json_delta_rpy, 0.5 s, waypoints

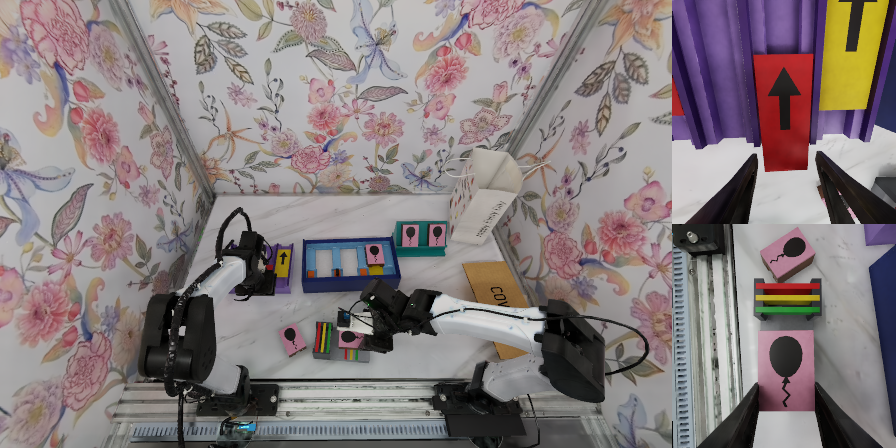R 133 -15 88, 3 45 -89, 100 -7 -1, 53. L 285 282 65, 20 -1 -98, -1 -100 1, 62. Camera -135 57 881, 64 0 -77, -1 -100 0

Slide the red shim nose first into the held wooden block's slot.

{"right": {"rotation": {"roll": 0.0, "pitch": 0.1, "yaw": 0.0}, "grip": 0.43}, "left": {"position": {"x": 1.2, "y": -0.2, "z": -5.8}, "rotation": {"roll": 0.0, "pitch": 0.7, "yaw": 0.0}}}
